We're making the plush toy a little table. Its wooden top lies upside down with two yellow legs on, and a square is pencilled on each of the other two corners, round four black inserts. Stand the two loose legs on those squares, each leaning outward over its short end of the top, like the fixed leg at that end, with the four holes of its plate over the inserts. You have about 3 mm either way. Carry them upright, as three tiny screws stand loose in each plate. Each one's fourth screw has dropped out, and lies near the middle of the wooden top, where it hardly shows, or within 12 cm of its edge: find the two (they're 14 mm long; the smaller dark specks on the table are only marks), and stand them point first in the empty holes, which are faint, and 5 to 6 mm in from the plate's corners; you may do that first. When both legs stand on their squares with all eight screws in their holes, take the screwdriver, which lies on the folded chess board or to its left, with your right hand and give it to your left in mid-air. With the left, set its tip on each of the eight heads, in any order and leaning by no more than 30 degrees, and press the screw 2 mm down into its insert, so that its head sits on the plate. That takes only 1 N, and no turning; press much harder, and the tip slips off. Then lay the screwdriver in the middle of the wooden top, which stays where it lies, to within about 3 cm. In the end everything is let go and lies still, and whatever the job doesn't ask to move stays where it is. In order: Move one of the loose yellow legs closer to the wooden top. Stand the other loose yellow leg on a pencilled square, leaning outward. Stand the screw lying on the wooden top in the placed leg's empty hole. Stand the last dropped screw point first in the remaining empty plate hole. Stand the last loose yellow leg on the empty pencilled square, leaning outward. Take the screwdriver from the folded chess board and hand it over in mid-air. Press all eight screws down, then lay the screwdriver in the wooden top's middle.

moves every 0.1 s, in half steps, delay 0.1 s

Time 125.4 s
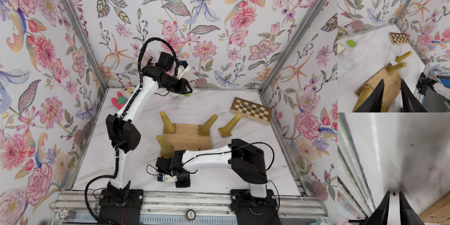C552 R512714307513599499496501600021 L519641391573563524562453437035

R504512498
R504512500498500496500
R500500500500500500500
hold
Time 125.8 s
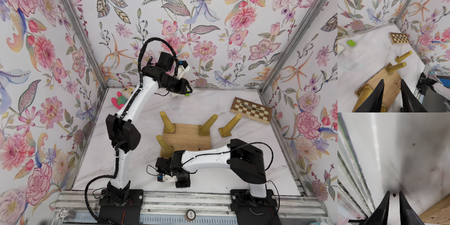C552 R513714307514599499496502600021 L519641391573563524562453437035

hold
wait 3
R500500500500500502495
R500500500500500502495
R500500500500500500494
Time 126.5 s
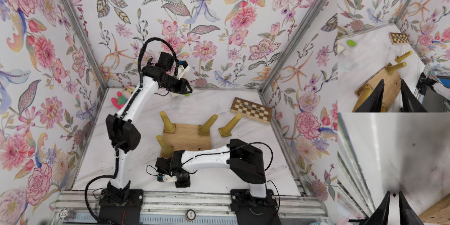C552 R513714307514599499496502600018 L519641391573563524562453437035

R500500500500500500494
R500500500500500500495
R500500500500500500495
R500500498500500500495
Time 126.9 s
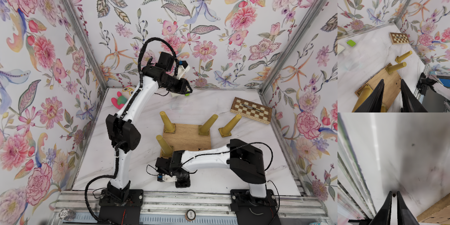C552 R512714307514599499496501600010 L519641391573563524562453437035

R500500498500500500495
hold
hold
hold
R500500498500500500507
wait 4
